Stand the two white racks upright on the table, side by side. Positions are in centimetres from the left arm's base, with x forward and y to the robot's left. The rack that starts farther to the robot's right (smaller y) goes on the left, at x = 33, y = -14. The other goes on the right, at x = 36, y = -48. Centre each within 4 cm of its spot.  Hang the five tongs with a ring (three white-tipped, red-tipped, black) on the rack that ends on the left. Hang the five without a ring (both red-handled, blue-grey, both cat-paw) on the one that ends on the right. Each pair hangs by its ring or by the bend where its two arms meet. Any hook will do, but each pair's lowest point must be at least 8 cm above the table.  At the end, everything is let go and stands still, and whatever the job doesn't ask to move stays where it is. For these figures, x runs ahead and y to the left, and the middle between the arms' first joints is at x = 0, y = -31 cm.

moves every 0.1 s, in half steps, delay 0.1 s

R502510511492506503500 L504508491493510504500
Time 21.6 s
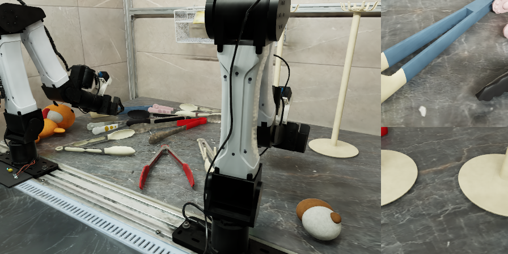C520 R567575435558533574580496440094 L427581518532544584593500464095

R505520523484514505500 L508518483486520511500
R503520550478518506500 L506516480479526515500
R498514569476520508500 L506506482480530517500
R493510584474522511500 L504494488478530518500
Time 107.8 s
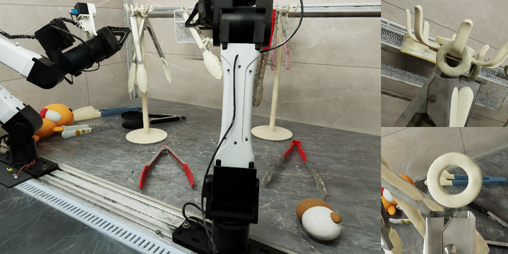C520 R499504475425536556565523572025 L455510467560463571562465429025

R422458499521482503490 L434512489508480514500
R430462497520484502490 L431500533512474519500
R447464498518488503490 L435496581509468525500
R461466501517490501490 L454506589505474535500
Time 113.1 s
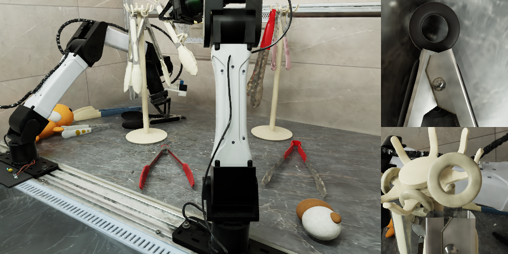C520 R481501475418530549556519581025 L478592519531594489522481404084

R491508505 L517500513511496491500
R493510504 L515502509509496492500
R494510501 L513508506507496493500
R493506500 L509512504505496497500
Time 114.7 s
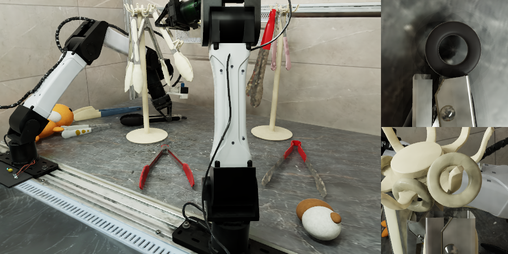C520 R479505476420531551557518580025 L481594521536593496523487404035

L497502492497500502466
L497502492497500502467
L497502492497500502467
L497502492
L497502492
L497502492
L497502492
L497502492
L497502492
L497502492
L497502492
L497502492
L497502492
L497502492
R498502501 L488484489495502503490
R497502502501498502490 L478464483491502505490
R495506503 L466432483491504505490
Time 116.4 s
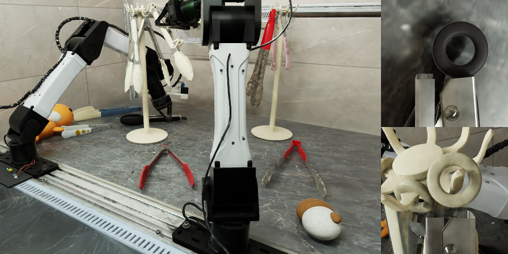C520 R479505476420531551558518580025 L480593520535594494523485404035

R495508503 L461398486492504503490
R491508501504498502490 L457356499497504492490
R489504497506496501490 L456316509503504482490
R490502499513484506490 L441290508504504465490
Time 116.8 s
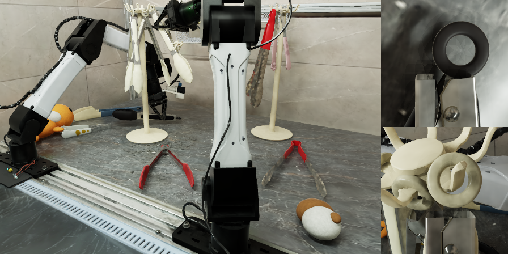C520 R478507476419530550556518581025 L473586515528595483524476406035

R492494503522472512490 L428276498501504452490
R495500508526464515490 L413282481501502441490
R494504513529460517490 L407296468500502436490
R492508517531456516490 L409310455509498438490
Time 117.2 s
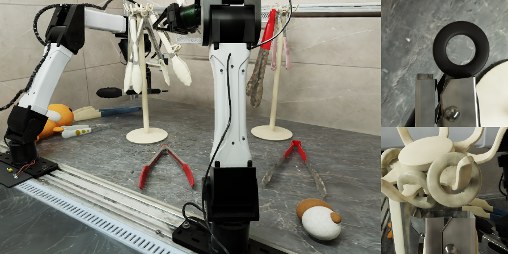C520 R477508476412523543546514588025 L459560514546587481522468408035

R492508517531456516490 L416316448516496438490
R492514517527458516490 L426318438525496442490
R495518522523464514490 L430314433531494443490
R499518517514474510490 L434318423535492443490
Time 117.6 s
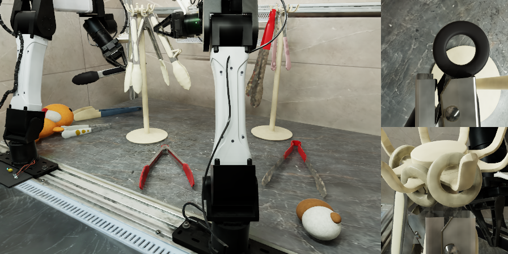C520 R476509479405511528529504596025 L443538506565575487522466408035

R498514513506484506490 L434326416538490444490
R501514509501492502526 L438338416539486445490
R501512509498494501526 L445344419543482448490
R501514509498496501522 L456354426543482452490
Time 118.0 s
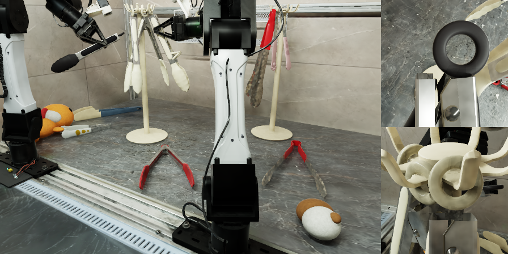C520 R476508479403507522522499598050 L431517494579561505527473407035

R501524513493498500500 L466362429545482455490
R503536517488502500500 L491380435540494461490
R503532517488502500500 L512396436534504467490
R516526507490502499500 L539428457524520478490
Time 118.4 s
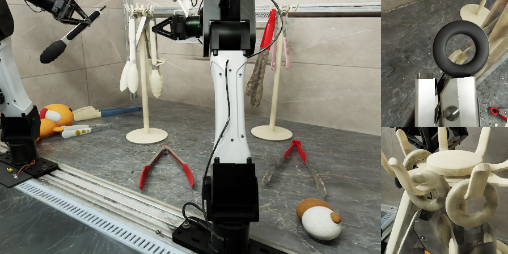C520 R475509480402507520520499598050 L426502485586547521532482407035

R528522499489502497500 L552450475518526487490
R541524498491504496500 L557460486515528491490
R551526499490504495500 L550464497515524491490
R560534498487506494500 L539462502520516490490
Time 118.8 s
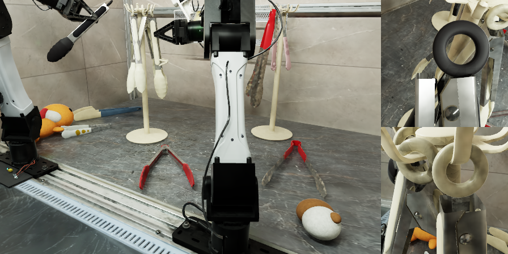C520 R479513480403509521521503598050 L435502481589545506518478404035

R559544496484506493500 L529460501521514489490
R555560490477506493500 L516458499524508490490
R552568485473506491500 L507456503524504490490
R550578478466508483500 L504456502526502489490
